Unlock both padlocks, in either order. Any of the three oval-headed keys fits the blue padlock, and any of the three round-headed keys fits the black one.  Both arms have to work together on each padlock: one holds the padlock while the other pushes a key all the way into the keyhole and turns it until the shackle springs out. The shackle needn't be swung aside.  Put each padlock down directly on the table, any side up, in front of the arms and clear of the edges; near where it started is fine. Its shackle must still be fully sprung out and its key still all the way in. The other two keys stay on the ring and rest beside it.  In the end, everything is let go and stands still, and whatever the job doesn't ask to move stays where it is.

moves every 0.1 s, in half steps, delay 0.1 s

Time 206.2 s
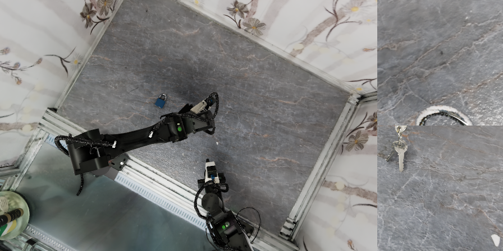C587 R514708228488549586599499514000 L507714277528590535569506428031

L536548503461508521490
L524550503461506525490
L514550501464504526490
L503546494469502522490
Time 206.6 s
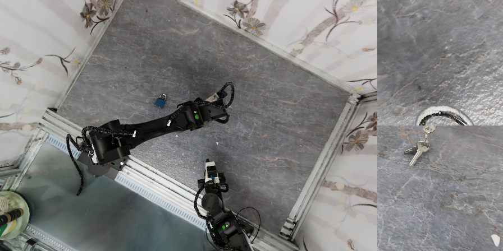C587 R514708228488549586599499514000 L514717280520595524567504426031

L497544490470502521490
L497542490469502519490
L502540495471502518490
L499540494474500514490
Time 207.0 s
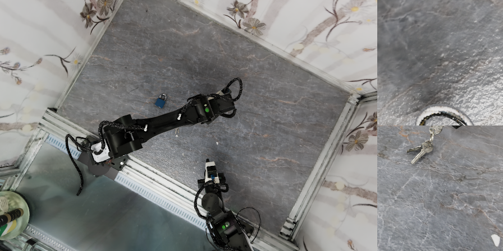C587 R514708228488549586599499514000 L515720281513598517567504425031

L495540491475500516490
L496540493473500517490
L499538494474500514490
L493536492477498512490
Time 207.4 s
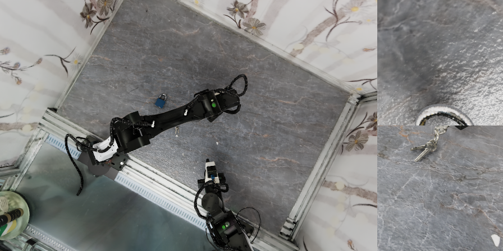C587 R514708228488549586599499514000 L518721283508599512566504425031

L486534487481498510490
L490530485481498508490
L495530487484498504490
L498530488483498502490
